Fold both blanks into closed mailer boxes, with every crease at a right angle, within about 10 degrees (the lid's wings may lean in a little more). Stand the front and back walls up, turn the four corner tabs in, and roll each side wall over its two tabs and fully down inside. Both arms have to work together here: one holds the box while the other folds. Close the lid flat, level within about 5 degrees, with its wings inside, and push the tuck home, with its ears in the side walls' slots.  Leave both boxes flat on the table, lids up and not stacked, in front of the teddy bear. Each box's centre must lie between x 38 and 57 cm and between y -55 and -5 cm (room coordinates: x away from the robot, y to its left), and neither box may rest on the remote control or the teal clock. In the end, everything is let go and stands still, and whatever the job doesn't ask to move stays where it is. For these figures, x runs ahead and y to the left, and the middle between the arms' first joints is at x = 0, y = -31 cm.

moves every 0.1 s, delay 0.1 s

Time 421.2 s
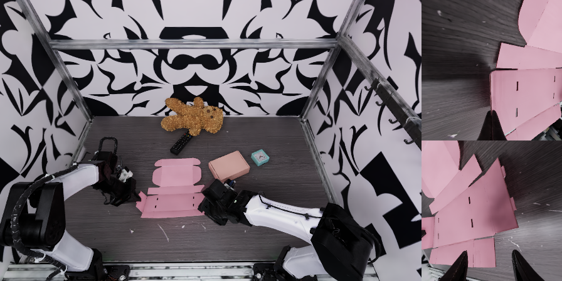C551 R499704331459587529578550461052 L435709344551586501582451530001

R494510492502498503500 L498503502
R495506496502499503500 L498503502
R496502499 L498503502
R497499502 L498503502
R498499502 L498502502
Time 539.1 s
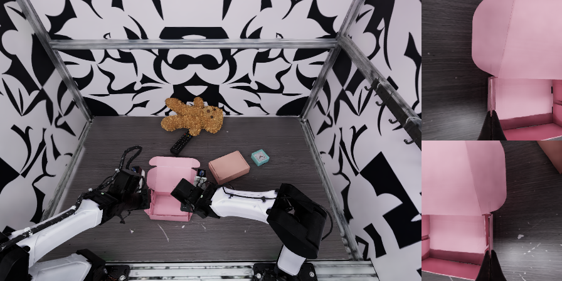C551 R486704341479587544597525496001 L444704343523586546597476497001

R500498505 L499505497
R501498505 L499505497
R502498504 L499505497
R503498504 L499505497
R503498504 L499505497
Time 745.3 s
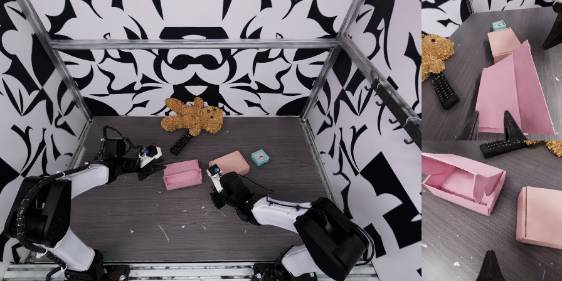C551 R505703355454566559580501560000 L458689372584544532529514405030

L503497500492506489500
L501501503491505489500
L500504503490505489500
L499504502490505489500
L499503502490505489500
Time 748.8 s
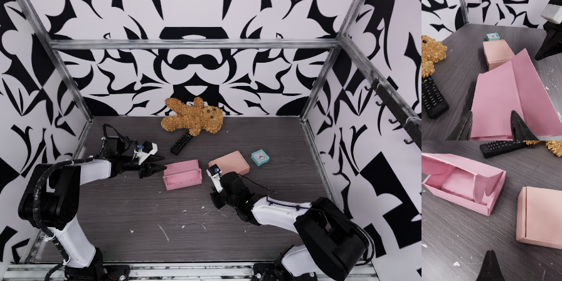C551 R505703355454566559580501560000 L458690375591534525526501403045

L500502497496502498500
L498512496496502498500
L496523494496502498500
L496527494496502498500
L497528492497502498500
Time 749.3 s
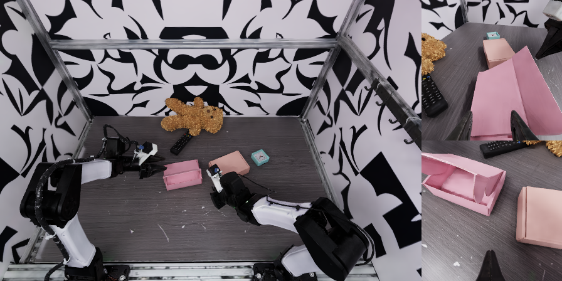C551 R505703355454566559580501560000 L457694375591535524526500403045

L499525492498503498500
L500522493499503498500
L500522493498503498500
L500523492498502498500
L500517492498502498500
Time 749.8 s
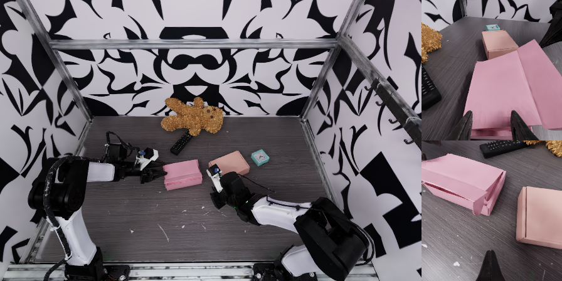C551 R505703355454566559580501560000 L457701374591535524526500403045

L500515493498502498500
L500512494498502498500
L500514494497502498500
L500516492496502498500
L500516492496502498500
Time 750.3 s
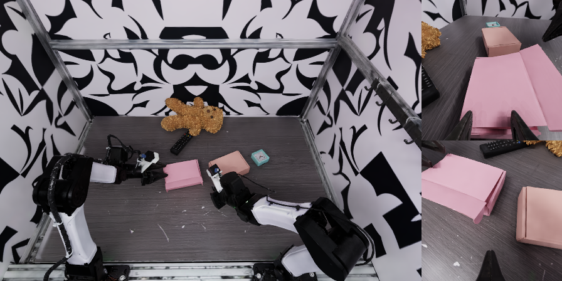C551 R505703355454566559580501560000 L457705375591534524525501403045

L500516491496502498500
L499516492496502498500
L499516492496502498500
L500513492496502498500
L499511492496502498500
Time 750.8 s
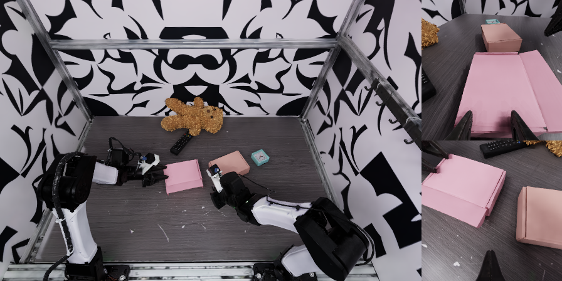C551 R505703355454566559580501560000 L457707375591533524525502403045

L499511491495501499500
L499511491495501499500
L499511491494501499500
L499511491494501499500
L499512491494501499500
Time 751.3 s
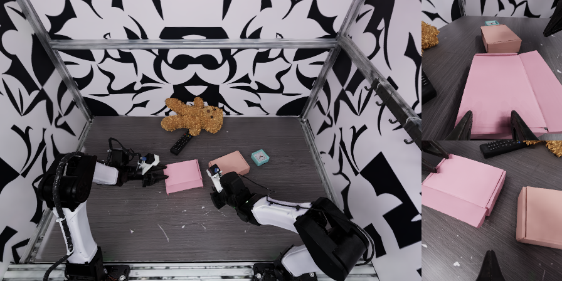C551 R505703355454566559580501560000 L457707375592533524524503403045

L499511491494501499500
L499511491494501499500
L499511491494501499500
L499511491494501499500
L499512491494501499500
L499511491494501499500
L499511491494501499500
L499512491494501499500
L499511491494501499500
L499512491494501499500
L499512491493501499500
L499512491493501499500
L499511491493501500500
L499511491493501500500
L498512491493501499500
L498512491493501499500
L499512491493501500500
L499511491493501500500
L499511491493501499500
L498512491493501499500
L499512491493501500500
L499512491493501500500
R485497502498504498500 L498511492493501499500
R471495504496507497500 L498512493493501499500
R464495505495509496500 L498511493493501499500
R465504502492511495500 L498511493493501500500
R471513499489514492500 L498511493494501500500
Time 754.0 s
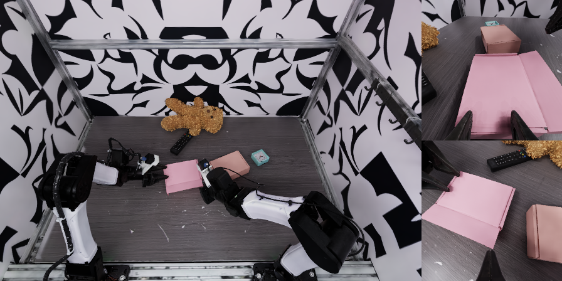C551 R492697358456566561582502557000 L457707375592532524524503403045

R475516498489514492500 L498511493494501500500
R473519497489514492500 L498512493494501500500
R476522496490514492500 L498511493493501500500
R477524495490514491500 L498511493493501500500
R489522493492511492500 L498511493493501500500
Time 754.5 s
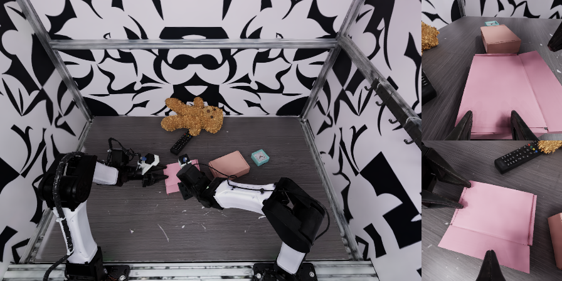C551 R476699359466573559588503547000 L457707375592532524524503403045

R501518493494508493500 L498511493494501500500
R509515494496506494500 L498511493494501500500
R509518495497504494500 L499511493494500500500
R506521496498503495500 L499511494494500500500
R505526496499502495500 L499511493494500500500
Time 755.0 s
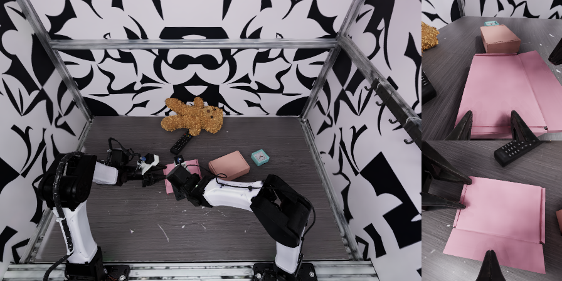C551 R476701358471576558591503541000 L457707375592532523524503403045

R505529496499502495500 L499511493494500500500
R505526495499502496500 L499511494494500500500
R505524494499501496500 L499511493494500500500
R505522494499501496500 L499511494494500500500
R505521494499501496500 L499511494494500500500
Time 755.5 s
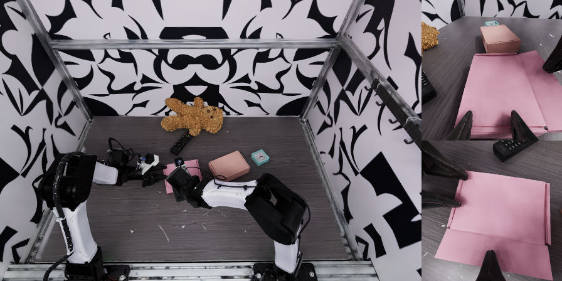C551 R475704359472576558591503541000 L457707375592532523524503403045

R506522494499501496500 L499511493494500500500
R506522494499501496500 L499511493494500500500
R506523494498501495500 L499511493494500500500
R506523494498501495500 L499511494494500500500
R506522494498501495500 L499511493494500500500
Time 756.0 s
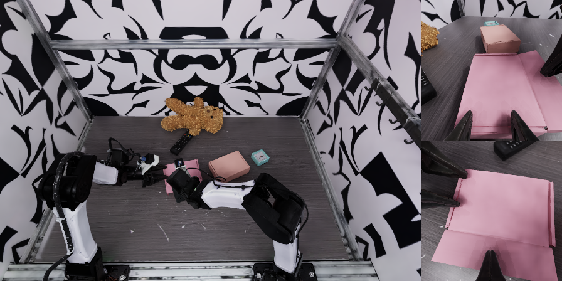C551 R475707359472576558591503541000 L457707375592532523524503403045

R506521495499501496500 L499511494494500500500
R506521495499501496500 L499511494494500500500
R507523495499501496500 L499511494494500500500
R507522495498501495500 L499511494494500500500
R507520495498501495500 L499511494494500501500
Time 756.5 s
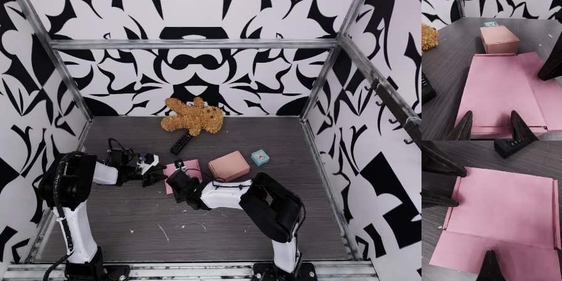C551 R475708359471576558591503541000 L457707375592532523523503403045

R507518494498501495500 L499511494494500501500
R507517494498501495500 L499511494493500501500
R507516495498501495500 L499511494494500501500
R507516495498501495500 L499511494494500501500
R507516495498501495500 L499511494494500501500
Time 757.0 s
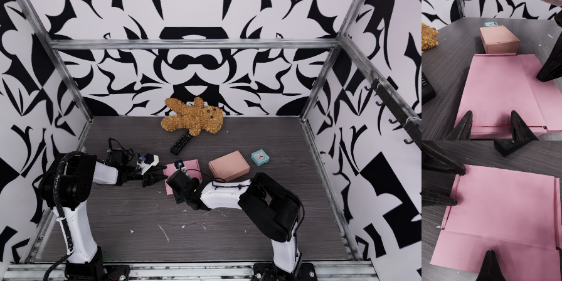C551 R475709359471576558591503541000 L457707375592532523523502403045

R507516494498501495500 L499511494494500501500
R507516494498501495500 L499511494494500501500
R507515495499501496500 L499511494494500501500
R507513495499501496500 L499511494494500501500
R506512495499501496500 L499511494494500501500
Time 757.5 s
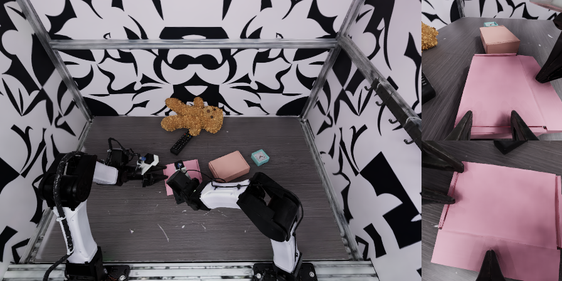C551 R475710359472577558591502541000 L457707375592531523523502403045

R506512495499501497500 L499510494495499501500
R506512495499501497500 L500510495496499501500
R506512495499501497500 L500510495496499501500
R506512495499501497500 L500510494496499501500
R506512495499501497500 L500510494495499502500
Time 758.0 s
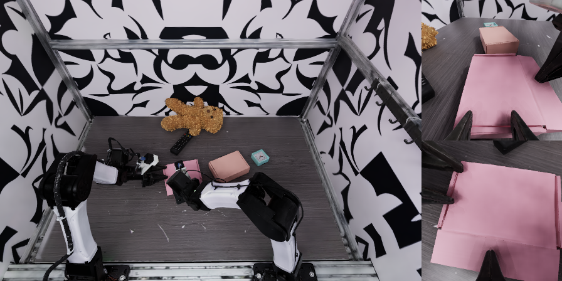C551 R475710359473577558591502540000 L457707375593531522523501403045

R505511495499501497500 L500510495495499502500
R504509496 L499510495495499502500
R503508496 L499510495496499502500
R503508496 L499509495496499502500
R503508496 L500509495496499502500
R503508496 L500509495496499502500
R503508496 L500509495496499502500
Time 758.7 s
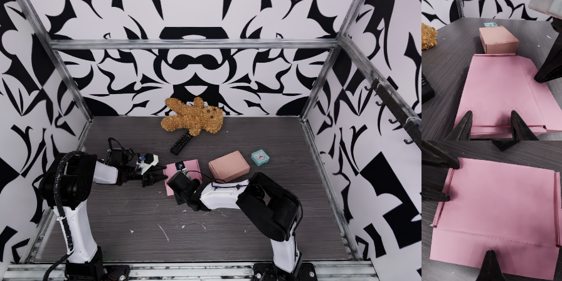C551 R476711359474577558592501540000 L457707375593531522523501403045

R503507496 L499509495496499502500
R502504497 L499509495496499502500
R501502499 L499509495496499502500
L500509495496499502500
L500509495496499502500
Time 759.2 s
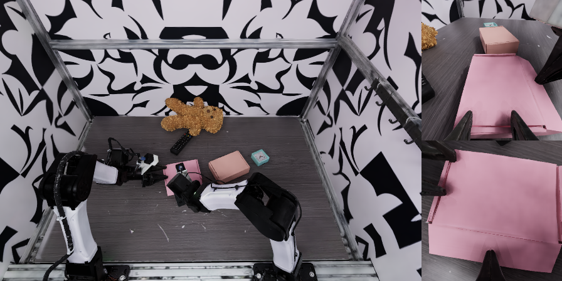C551 R477713358475578558592500540000 L457707375593531522523501403045

L500509495496499502500
L499509495496499502500
R499502500 L499509495496499502500
R497503500 L499509495496499502500
R496504500 L500509495496499502500
R494503500 L500509495496499502500
R494501503 L500509495496499502500
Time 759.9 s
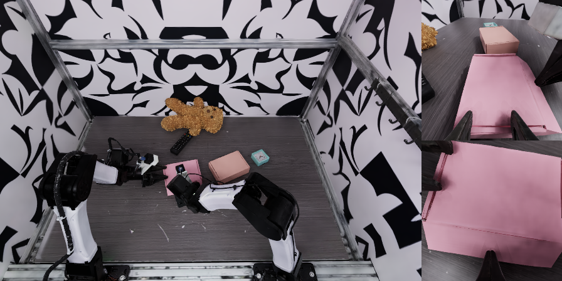C551 R477715357476579557592499540000 L457707375593531522523501403045

R493499505 L499509495496499502500
R493497507 L499509495496499502500
R493496508 L499509495496499502500
R493495509 L500509495496499502500
R492494510502500503500 L500509495496499502500
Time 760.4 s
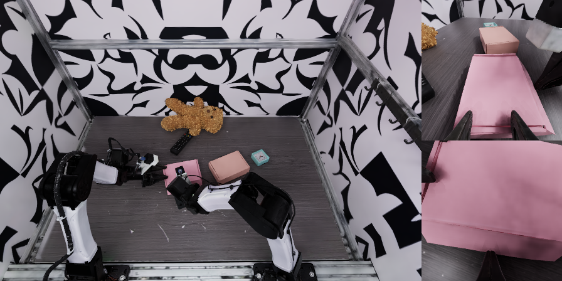C551 R477718357477579556592498540000 L457707375593531522523501403045

R492493511502499503500 L500509495496499502500
R492493511501499503500 L499509495496499502500
R491493511502499503500 L499509495496499502500
R490493511503499503500 L499509495496499502500
R490493512504499503500 L500509495496499502500
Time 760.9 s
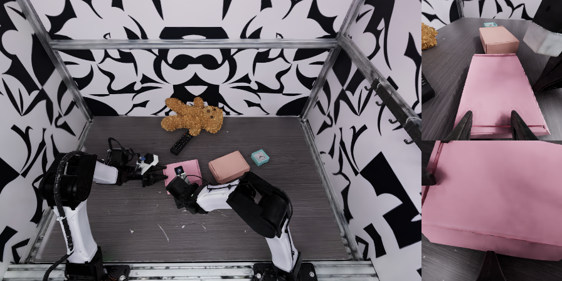C551 R475719358476579557592499540000 L457707375593531522523501403045

R490493512504499503500 L500509495496499502500
R491491512505499503500 L500509495496499502500
R492490513504500503500 L499509495496499502500
R492490513504500503500 L499509495496499502500
R493491513504500503500 L499509495496499502500
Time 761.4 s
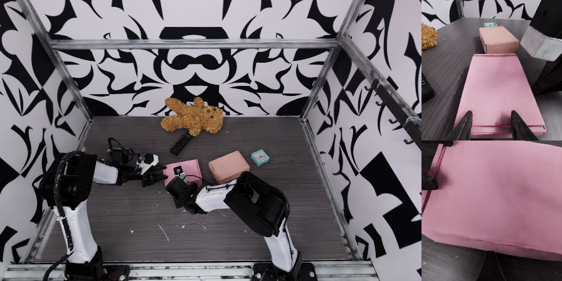C551 R474719359475578558592499540000 L457707375593531522523501403045

R494491513504500503500 L500509495496499502500
R494490513504500503500 L500509495496499502500
R495490512504500502500 L500509495496499502500
R496491512503500502500 L499509495496499502500
R496491511503500502500 L499509495496499502500
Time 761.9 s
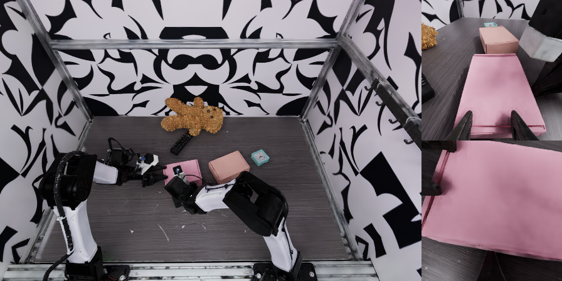C551 R473719360474576559591499540000 L457707375593531522523501403045

R496491511503500502500 L499509495496499502500
R496491511 L500509495496499502500
R497491510 L500509495496499502500
R497492510 L500509495496499502500
R497491510 L499509495496499502500
R497491510 L499510495496499502500
R497492510 L499509495496499502500
R497492510 L500509495496499502500
R497492510 L500509495496499502500
R497492510 L500509495496499502500
R497492510 L499509495496499502500
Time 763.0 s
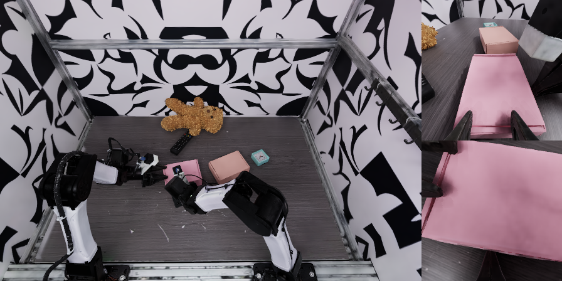C551 R473719361474576560591500541000 L457707375593531522523501403045

R497492509 L499509495496499502500
R498494507 L500509495496499502500
R498495504 L500509495496499502500
R498495504 L499509496496499502500
R498495504 L499510496496499502500
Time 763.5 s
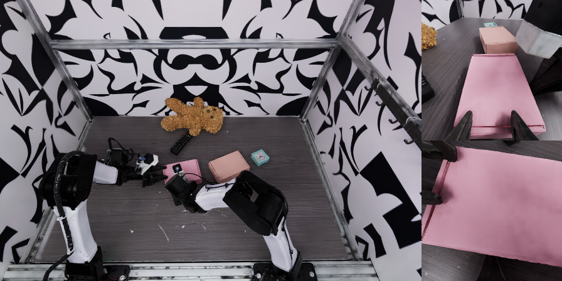C551 R473718361474575560591499541000 L457707374593531522523501403045

R498495504 L499509496496499502500
R498495504 L500509495496499502500
R498495504 L500509496496499502500
R498496504 L500509495496499502500
R498496504 L499509496496499502500
R498496503 L499509496496498502500
R498497502 L499510496496498502500
R498497502 L500510496496498502500
R498497502 L500510495496498502500
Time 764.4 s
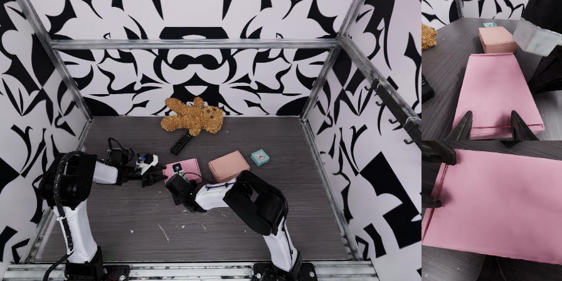C551 R473718362474575561591499541000 L457707374593531522522501403045

R498497502 L499499496496498502500
R498497501 L499488496496498502500
R498498501 L497474495495498502500
L496459496497498502500
R500501498 L497459500
R503505495 L488454501505499500500
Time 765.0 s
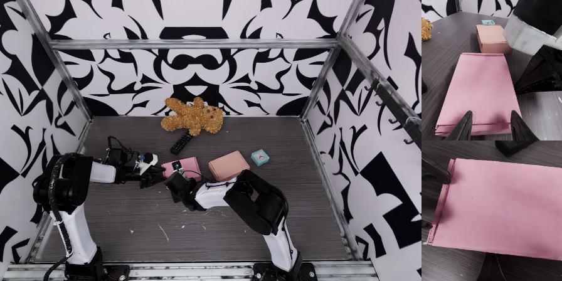C551 R471715364472573562592501540000 L456703371592534519523492403046

R504506494498499497500 L479454499506499500500
R504506494498499497500 L473453495506500500500
R504506496498499497500 L473457489506501504500
R504507498498499497500 L475464482505502507500
R504507499497499497500 L476473477503501510500
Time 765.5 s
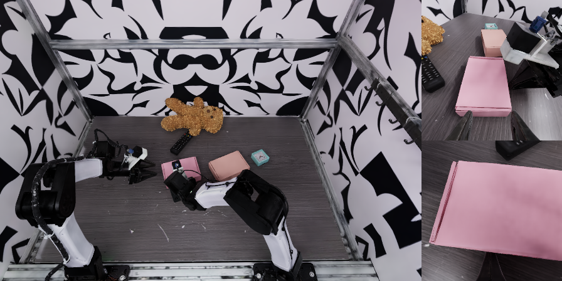C551 R471715365472572563592501540000 L446693369590538522526493404046

R503508499497499497500 L477480477502501511500
R503510497497499497500 L481483483503500511500
R504513494496498496500 L484484487504501510500
R504514493496498496500 L486484490504500509500
R504513493496498496500 L487483494505500508500
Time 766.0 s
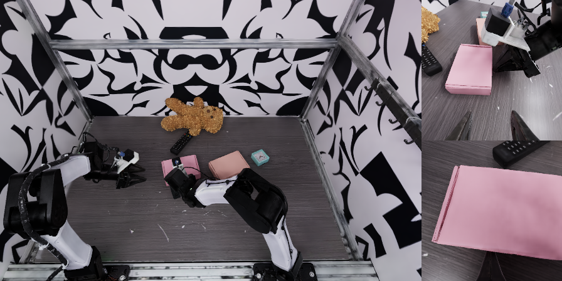C551 R471714368472572564592501539000 L439691361585549519527491404046

R504512493496498497500 L488483496506500507500
R503512493496498497500 L490483498506500507500
R503512492496498497500 L490483499506500506500
R502512492496498497500 L492483501507500505500
R502511493496498497500 L494484503507500504500
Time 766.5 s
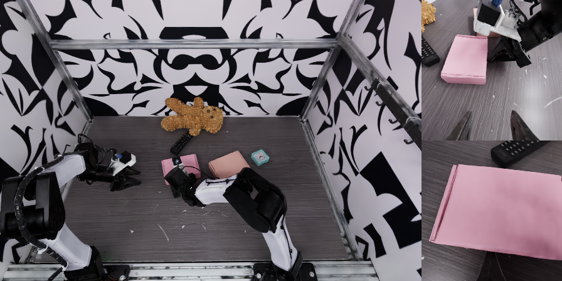C551 R471714369472572564592501539000 L435691358582554518527491404046

R502511496495498497500 L497484504507500503500
R503511495495498497500 L498484505507499502500
R504513492495498497500 L498483506508499502500
R504514488495497496500 L498483506508499502500
R503515487495497496500 L498484506507499502500
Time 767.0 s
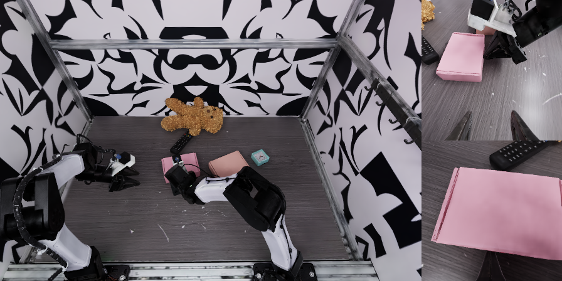C551 R471713371472571565592501538000 L435690357581555518527492404046

R503515487495497496500 L498485506507499501500
R504515487495497496500 L498485506507499501500
R504515487495497496500 L499485506507499501500
R504515487495497496500 L498485506507499501500
R504515487494498496500 L498485506507499501500
R504515487494498497500 L498485506507499501500
R504514488495498497500 L498485506507499501500
R503513489495498497500 L499485506507499501500
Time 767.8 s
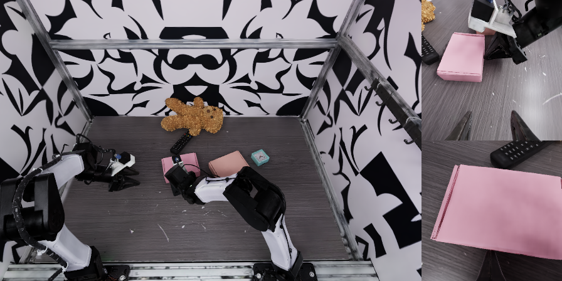C551 R471713370472571564592501539000 L435690357581555518527493404046

R504513489496498497500 L499487506506499501500
R504513489496498497500 L499491505504500501500
R504513489496498497500 L499495505
R504513489496498497500 L499495505
R504513489496498497500 L499496503
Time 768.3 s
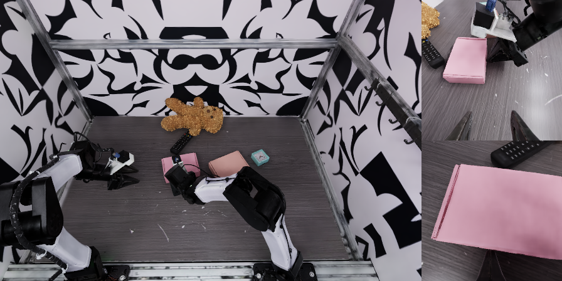C551 R471714370472572564592501539000 L435687358581555521527497404046

R504513489496499497500 L500497503
R504511491496499497500 L500497502
R503507494497499498500 L500498503
R502504496 L500498503
R501503496 L499498503
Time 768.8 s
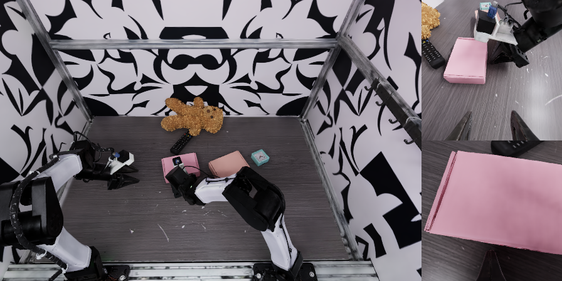C551 R471716369472574562592501540000 L435687358581555521527497404046

R501503496 L499498503
R501503497 L500498503
R502502497 L500498503
R502502497 L500498503
R501502496 L500498503
R501502496 L499498503
R501502496 L499498503
R502502497 L500498502
R502502497
R502502498
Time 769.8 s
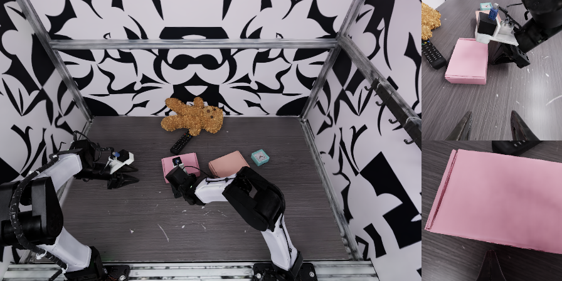C551 R471716369472574561591501540000 L435687359581555521527497404046

R506498487
R510494477
R521485474504499501500
R525469477510499506500
R521468486511499507500
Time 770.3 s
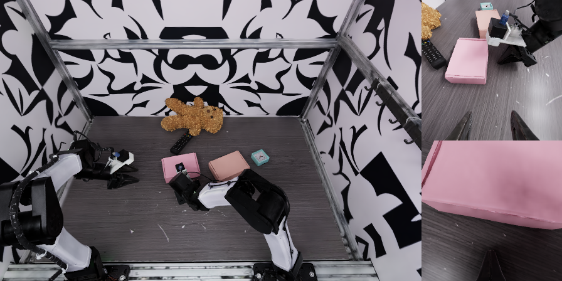C551 R479719360474577559591498542000 L435687359581555521527497404046

R517464494514499509500
R513462497516499511500
R516464495516499510500
R508468500513499509500
R504468504512499508500
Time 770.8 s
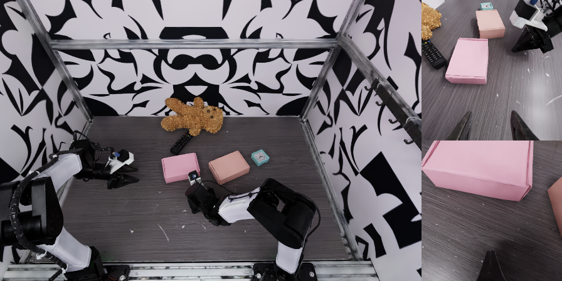C551 R489713354468569565589498545000 L435687359581555521527498404046

R503471504511500508500
R507474500510500507500
R506475500510500507500
R504476502509500506500
R503476503509500506500
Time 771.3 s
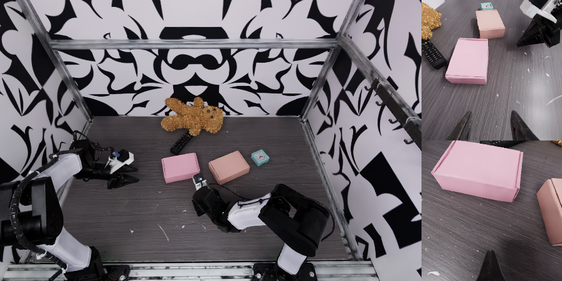C551 R492710352464563569588499547000 L435687359581555521527498404046

R503477503509501506500
R504478503508501506500
R504478503508501506500
R501479504507501506500
R500481505506501505500
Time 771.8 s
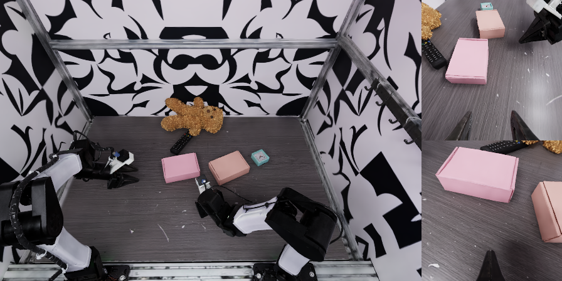C551 R494708351462560571588499548000 L435687359581555521527498404046

R498482506505502505500
R499484506505502504500
R499484506505502505500
R499484506505502505500
R499484506505502504500
R499485506504502504500
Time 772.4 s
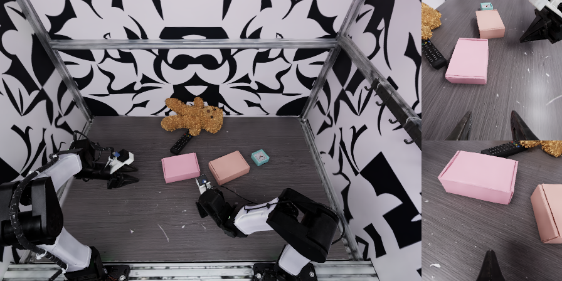C551 R494707351462559571588499548000 L435687359581555521527498404046

R499485506504502504500
R499485506504502504500
R499485506504502504500
R499485506504502504500
R499485506504502504500
R499486505504502504500
R499489505503502503500
R500494503
R500497502
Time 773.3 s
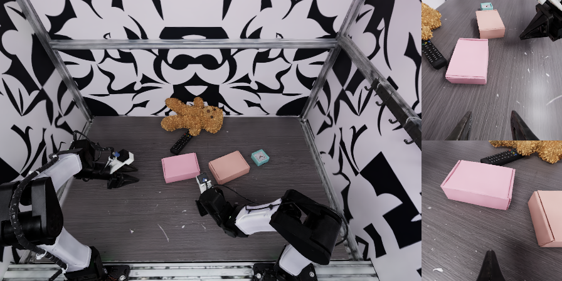C551 R494704352461556573588500547000 L435687359581555521527498404046

R500497502
R500497502
R500497502
R499497501
R499497501
R499497501
R499498500
R498498500
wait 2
R500490494500499501540
R501481488500499501540
R503475482500499500540
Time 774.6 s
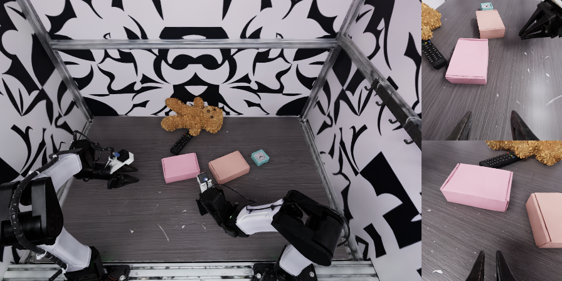C551 R494700352460553575589501546039 L435687359581555521527498404046

R505479478498500498521
R505494481496500496513
R505505488496501495500
R503510494496501495500
R501509495497500496500
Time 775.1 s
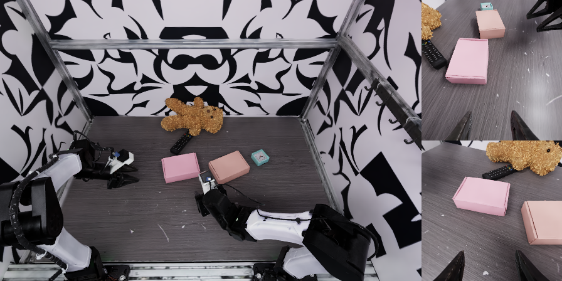C551 R496693348460552576589501546059 L435687359581555521527498404046

R499507495497499498500
R498506496498499498500
R497505496
R497505496
R497505496
R497505496
R497505496
R498505497
R499504498
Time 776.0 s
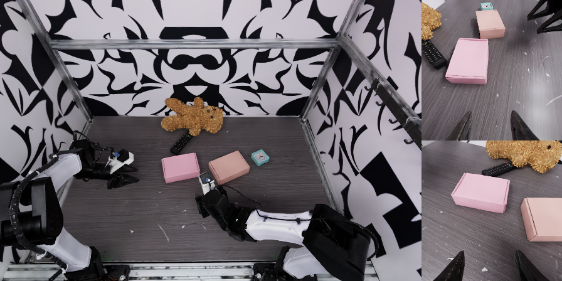C551 R496694347461554575588500547059 L435687359581555521527498404046

R499503499
R499502500
R499502500
hold
hold
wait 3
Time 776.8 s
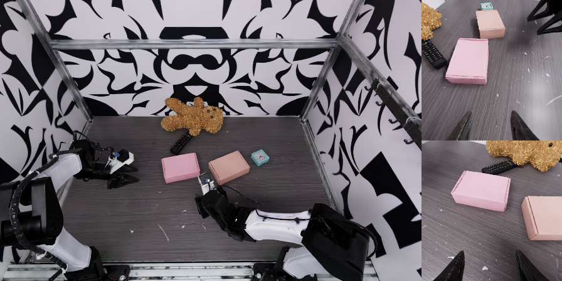C551 R496695347461554574589499547059 L435687359581555521527498404046

hold
hold
hold
hold
hold
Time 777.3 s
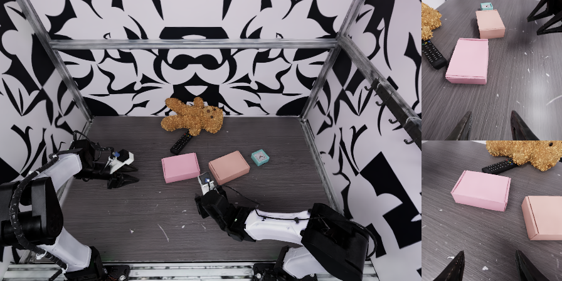C551 R496695347461555574589499547059 L435687359581555521527498404046

hold
hold
hold
hold
hold
